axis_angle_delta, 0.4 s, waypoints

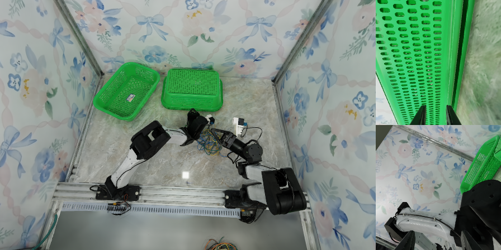R 247 -128 235, 49 85 19, 42 -4 -91, 50. L 453 -36 53, 95 6 -32, -32 1 -95, 24. Camera -125 -18 998, 46 1 -89, 4 -100 2

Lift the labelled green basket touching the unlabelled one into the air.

right position: 0.0 0.0 0.0; rotation: 0.32 -0.10 -0.94 0.1; gripper: 5.2
left position: 1.3 9.2 5.9; rotation: -0.62 0.61 0.50 24.5; gripper: 5.2
